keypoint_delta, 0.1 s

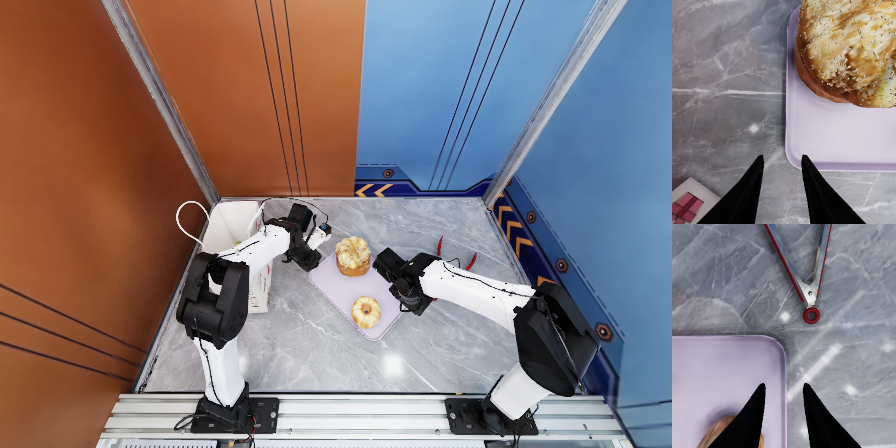R 219 729 327, 27 93 24, 69 -1 -72, 39. L -84 730 457, 23 94 23, 71 0 -70, 37. Camera 793, 0 76 64, 100 0 0

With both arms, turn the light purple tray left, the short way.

R500500500503500497497500503 L507505502507498499502498507
